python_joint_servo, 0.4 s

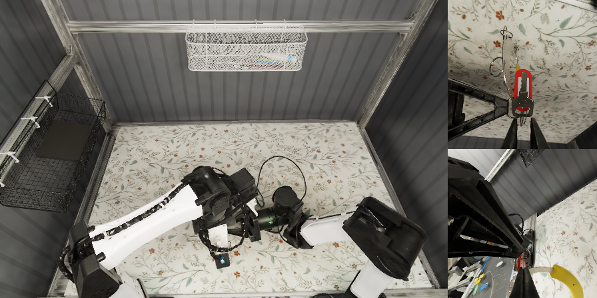R joints 43 98 32 62 -58 38, 172 58 176, -21 98 -2, 74 15 -66, 2. L joints -58 89 88 -87 -9 110, 170 89 202, 15 5 -99, -22 98 2, 15. Camera -121 56 884, 63 0 -77, -2 -100 -1
right.servo_j([0.754, 1.711, 0.567, 1.089, -1.018, 0.662])
right.gripper.move(0.002)
left.servo_j([-1.013, 1.554, 1.543, -1.511, -0.165, 1.917])
left.gripper.move(0.015)

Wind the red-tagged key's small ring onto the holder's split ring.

right.servo_j([0.748, 1.727, 0.571, 1.120, -1.021, 0.266])
right.gripper.move(0.000)
left.servo_j([-1.012, 1.554, 1.543, -1.511, -0.165, 1.917])
